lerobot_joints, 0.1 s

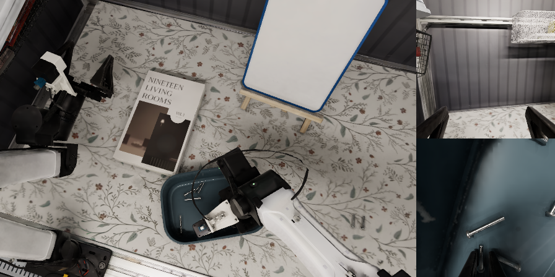R joints 45 106 66 -49 -11 -88, 201 -51 22, -13 15 -98, 73 69 1, 13. L joints 12 97 27 86 20 -3, 421 339 229, 96 -13 26, -13 -99 -2, 90. Camera 136 -5 750, 31 8 -95, 27 -96 0
{"right_j1.pos": 44.8, "right_j2.pos": 105.7, "right_j3.pos": 66.0, "right_j4.pos": -48.9, "right_j5.pos": -10.6, "right_j6.pos": -88.0, "right_grip.pos": 15, "left_j1.pos": 12.0, "left_j2.pos": 97.2, "left_j3.pos": 27.1, "left_j4.pos": 86.0, "left_j5.pos": 19.9, "left_j6.pos": -3.0, "left_grip.pos": 100}

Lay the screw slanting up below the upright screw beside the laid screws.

{"right_j1.pos": 44.7, "right_j2.pos": 105.8, "right_j3.pos": 64.5, "right_j4.pos": -47.8, "right_j5.pos": -10.5, "right_j6.pos": -87.3, "right_grip.pos": 15, "left_j1.pos": 12.0, "left_j2.pos": 97.2, "left_j3.pos": 27.1, "left_j4.pos": 86.0, "left_j5.pos": 19.9, "left_j6.pos": -3.0, "left_grip.pos": 100}
